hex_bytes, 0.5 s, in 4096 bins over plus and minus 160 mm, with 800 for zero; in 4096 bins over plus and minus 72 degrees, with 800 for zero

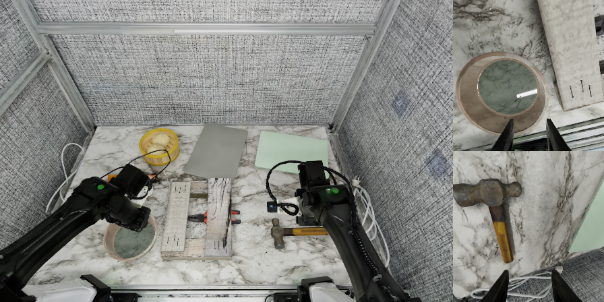R 237 721 366, 9 93 36, 2 -36 93, 45. L -267 736 334, 5 98 17, 95 1 -30, 30. Camera 872, 0 77 64, 100 0 0

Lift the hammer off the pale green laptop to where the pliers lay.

done
